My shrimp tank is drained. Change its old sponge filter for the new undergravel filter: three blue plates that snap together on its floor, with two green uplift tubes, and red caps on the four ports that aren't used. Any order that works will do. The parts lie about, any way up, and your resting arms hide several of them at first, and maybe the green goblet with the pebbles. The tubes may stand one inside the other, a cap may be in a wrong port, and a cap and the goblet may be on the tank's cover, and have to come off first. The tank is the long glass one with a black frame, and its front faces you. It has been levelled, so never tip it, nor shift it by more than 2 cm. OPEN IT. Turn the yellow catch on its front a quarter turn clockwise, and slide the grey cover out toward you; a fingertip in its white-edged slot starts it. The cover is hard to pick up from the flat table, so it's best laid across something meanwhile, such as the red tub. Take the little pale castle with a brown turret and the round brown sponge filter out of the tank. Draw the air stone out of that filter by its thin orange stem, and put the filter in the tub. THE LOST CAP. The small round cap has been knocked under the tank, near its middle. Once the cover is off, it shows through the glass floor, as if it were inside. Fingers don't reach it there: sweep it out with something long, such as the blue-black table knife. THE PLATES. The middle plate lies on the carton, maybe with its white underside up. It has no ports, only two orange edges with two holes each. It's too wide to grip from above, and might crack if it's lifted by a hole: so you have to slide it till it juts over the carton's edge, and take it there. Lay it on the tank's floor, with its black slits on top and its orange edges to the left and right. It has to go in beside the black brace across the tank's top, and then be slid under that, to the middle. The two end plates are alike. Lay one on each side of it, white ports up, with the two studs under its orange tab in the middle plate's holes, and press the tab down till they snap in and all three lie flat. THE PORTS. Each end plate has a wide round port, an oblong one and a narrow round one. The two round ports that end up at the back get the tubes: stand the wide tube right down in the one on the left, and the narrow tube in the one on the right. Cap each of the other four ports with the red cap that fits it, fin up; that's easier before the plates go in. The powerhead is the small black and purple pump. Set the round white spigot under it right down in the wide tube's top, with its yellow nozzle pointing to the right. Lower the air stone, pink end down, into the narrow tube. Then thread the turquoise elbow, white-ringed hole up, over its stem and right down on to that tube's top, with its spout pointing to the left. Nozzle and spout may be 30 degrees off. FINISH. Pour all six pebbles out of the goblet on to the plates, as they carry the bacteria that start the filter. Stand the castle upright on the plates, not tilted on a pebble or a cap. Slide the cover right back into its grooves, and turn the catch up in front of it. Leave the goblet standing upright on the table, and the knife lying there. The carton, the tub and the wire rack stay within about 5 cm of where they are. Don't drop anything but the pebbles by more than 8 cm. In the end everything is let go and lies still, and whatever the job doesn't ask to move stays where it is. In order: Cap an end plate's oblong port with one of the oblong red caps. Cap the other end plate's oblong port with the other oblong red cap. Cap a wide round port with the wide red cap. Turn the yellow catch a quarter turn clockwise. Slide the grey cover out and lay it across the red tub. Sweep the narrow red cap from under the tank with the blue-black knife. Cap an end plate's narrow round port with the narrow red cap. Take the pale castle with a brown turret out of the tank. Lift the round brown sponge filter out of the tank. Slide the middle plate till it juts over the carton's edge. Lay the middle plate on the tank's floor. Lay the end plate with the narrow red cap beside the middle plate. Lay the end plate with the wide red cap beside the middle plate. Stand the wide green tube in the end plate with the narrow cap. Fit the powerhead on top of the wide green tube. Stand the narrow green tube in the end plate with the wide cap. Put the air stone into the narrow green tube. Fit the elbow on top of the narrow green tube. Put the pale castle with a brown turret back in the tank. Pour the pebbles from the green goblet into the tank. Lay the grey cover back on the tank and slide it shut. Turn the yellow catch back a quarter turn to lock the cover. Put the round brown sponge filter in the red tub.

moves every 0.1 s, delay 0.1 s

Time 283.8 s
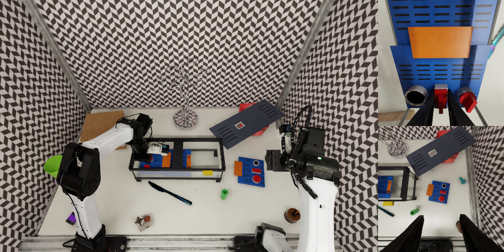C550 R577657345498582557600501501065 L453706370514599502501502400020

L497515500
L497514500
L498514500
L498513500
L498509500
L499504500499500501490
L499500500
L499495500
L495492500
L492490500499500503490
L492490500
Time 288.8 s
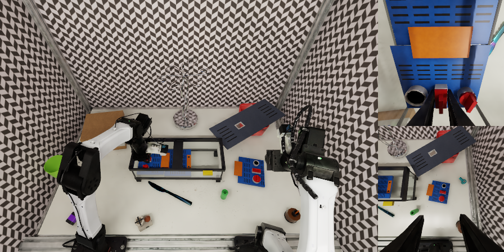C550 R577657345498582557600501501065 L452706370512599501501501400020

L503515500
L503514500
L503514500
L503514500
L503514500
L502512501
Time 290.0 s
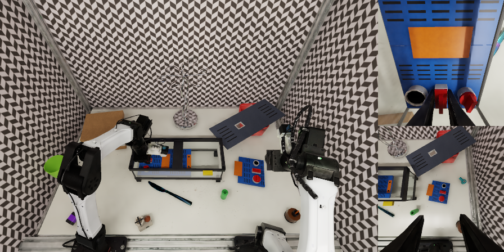C550 R577657345498582557600501501065 L452708370513599502501502400025

L500505497
L500505497
L500505497
L502493496498500499500
L505482495497499498500
L518479496498500492500
L531478497498500487500
L530482496499500487500
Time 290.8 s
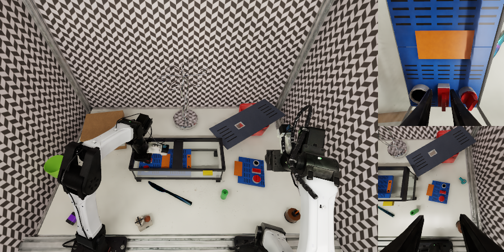C550 R577657345498582557600501501065 L454707371515599503501503400030

L532484496499500486500
L531485496498500486500
L529486494498500486500
L526487493497500488500
L522488493497500489500
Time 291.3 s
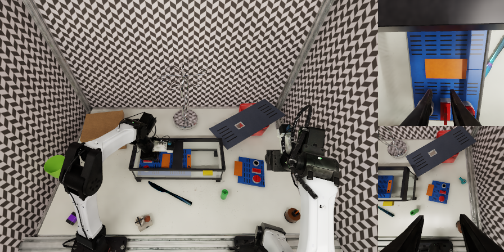C550 R577657345498582557600501501065 L463705372528596505501505400030

L519490491496500491500
L517491490496501492500
L515492489496501493500
L515493489495501493500
L514494488495501493500
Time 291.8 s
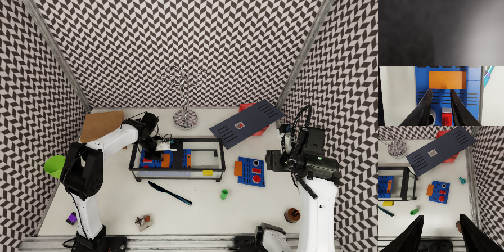C550 R577657345498582557600501501065 L469703373535593506501506400030

L512495488495501494500
L508496488495501496500
L505497488495500497500
L504497488494500498500
L503497487494500498500
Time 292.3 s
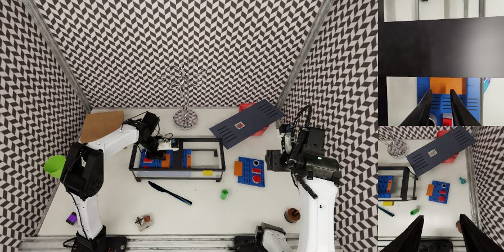C550 R577657345498582557600501501065 L471703373539592506502506400030

L503496487494501498500
L502497488495501499500
L501497491496501499500
L501497495
L500497498
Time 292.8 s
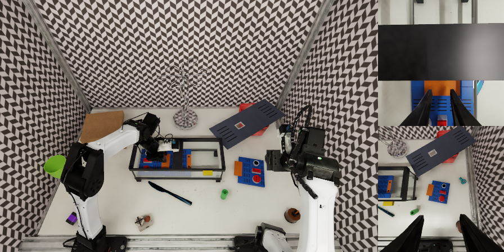C550 R577657345498582557600501501065 L472703370541591502501501400030

L500497501
L500497502
L500497503
L500497503
L500497503
L500497503
L500497503
L500498502
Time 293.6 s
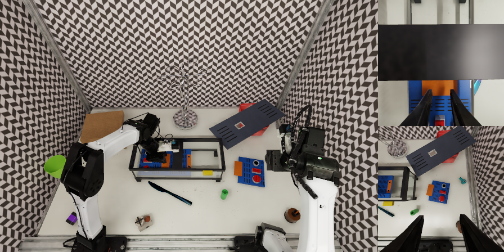C550 R577657345498582557600501501065 L472702369541591500501500400030

L500498502
hold
L500499501
L500502502
L500505502
L500506502
L500509501
L499512500
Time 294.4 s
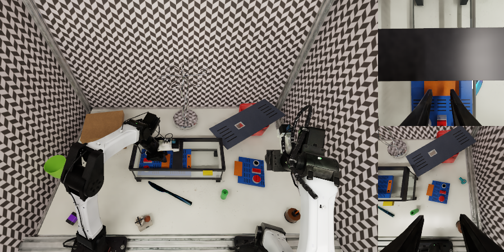C550 R577657345498582557600501501065 L473702370541591502501502400030

L499514499
L498517497
L498519496
L498520496
L498521496
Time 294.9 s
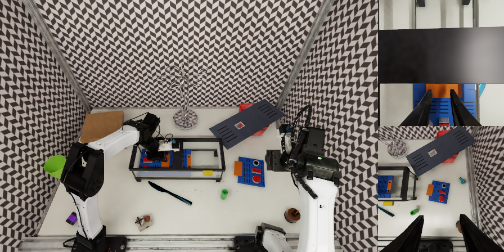C550 R577657345498582557600501501065 L473703371542591504501504400030

L498522496
L497523495497500502500
L497524495497500502500
L497524495497500502500
L497524495497500502500
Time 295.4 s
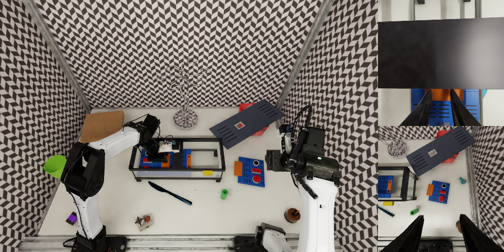C550 R577657345498582557600501501065 L473705371542590504501504400030

L497521495496499502500
L497519495496499502500
L497517495497500502500
L497516495497500502500
L497516494496500502500
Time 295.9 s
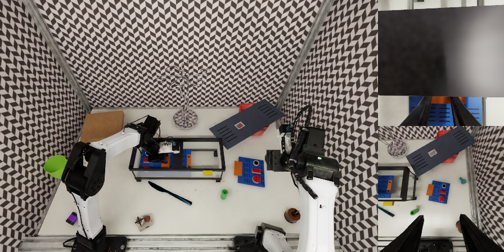C550 R577657345498582557600501501065 L473707371543590505501505400030

L497516494496500502500
L497516494496500502500
L496516494496500502500
R500510504497491494495 L495504492495500503500
R501520508494483489495 L494492489494500504500
R502536514489471484492 L493477489494500504500
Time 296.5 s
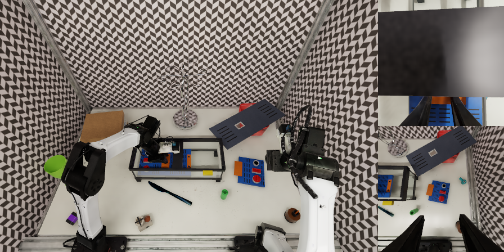C550 R577658345498582557600499504063 L473707371543590504501504400030

R503547518486463481492 L493461491496500503500
R504554521485457481492 L490450496
R504555521485454482492 L485445495
R504552520487451484492 L483446496501500501500
R503550520488450485492 L483449498502500500500
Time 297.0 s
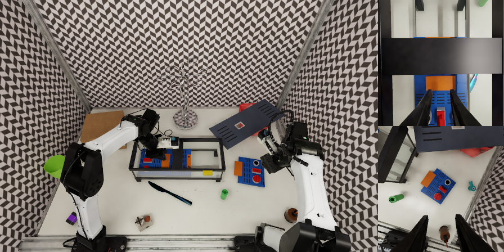C550 R577677352492593535587489549048 L472695370541591500501499400030

R502553519488448488492 L487464497
R502553517487448491492 L491477495
R503551517488450494492 L494486493
R503547519490452496492 L496487495
R501539515494464498494 L497487497
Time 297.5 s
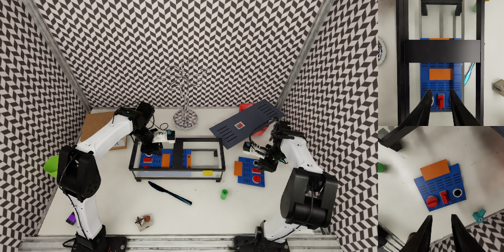C550 R578700360487599510543496590034 L469688370540591500501499400030

R498535508496476499500 L497487498
R497522500497487499500 L498487499
R498512497498493499500 L498489500
R498508493497496500500 L499493501
R498507491496497500500
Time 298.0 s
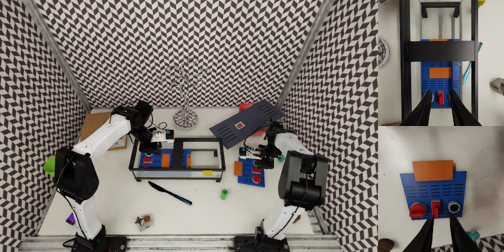C550 R578709365487599507521496598030 L468684369541591501501501400030

R498507489495498500500
R498506488494498500500 L501502500
R498506489495498500500 L501502500
R498504491496499501500 L501502500
R499503493497499501500 L501502500
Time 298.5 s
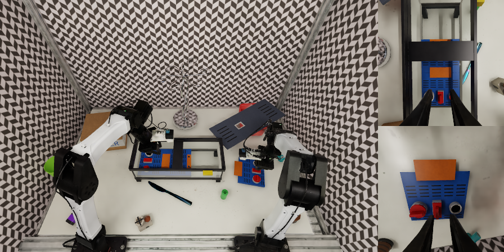C550 R577711364487599505519497598030 L468684369541591501501501400030

R499501496 L501502500
L501502500
L501502500
L501502501
L500502501
